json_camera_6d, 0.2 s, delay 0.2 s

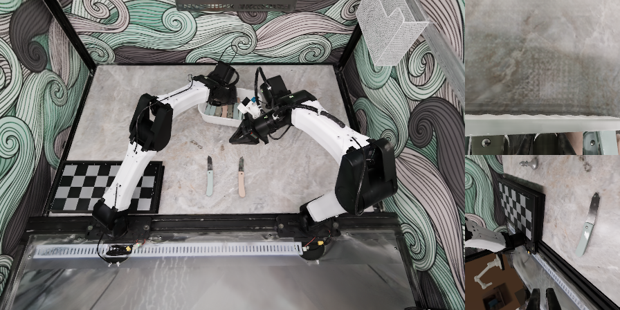R 4 -44 763, -81 39 45, 57 32 75, 6. L -8 -231 1046, 30 -5 95, 95 -7 -31, 21. Camera 847, 1 -47 -88
{"right": {"position": [0.004, -0.044, 0.763], "rotation": [-0.150, -0.864, 0.481, 0.573, 0.320, 0.754], "gripper": 0.006}, "left": {"position": [-0.008, -0.231, 1.046], "rotation": [-0.079, -0.997, -0.027, 0.949, -0.067, -0.307], "gripper": 0.021}}

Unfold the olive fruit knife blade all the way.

{"right": {"position": [0.004, -0.046, 0.762], "rotation": [-0.152, -0.867, 0.474, 0.572, 0.314, 0.758], "gripper": 0.006}, "left": {"position": [-0.010, -0.251, 0.999], "rotation": [-0.100, -0.992, -0.079, 0.937, -0.067, -0.343], "gripper": 0.000}}
